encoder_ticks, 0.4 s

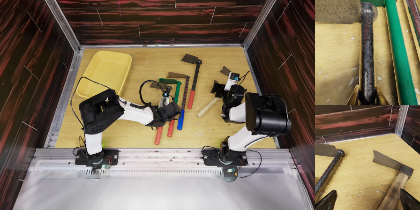R joints -7 90 15 59 -1 6, 369 -343 89, 95 -9 -29, -13 -99 -9, 89. L joints -65 109 54 -5 -35 -43, 254 -22 15, 68 -15 -72, -22 -98 -1, 22. Camera -169 -1 829, 48 2 -88, 0 -100 -2
1973,3069,2217,2716,2036,2112,89,1305,3288,2664,1994,1649,1562,22

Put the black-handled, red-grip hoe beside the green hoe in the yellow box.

1973,3069,2217,2716,2036,2112,89,1303,3175,2773,1763,1644,1553,0
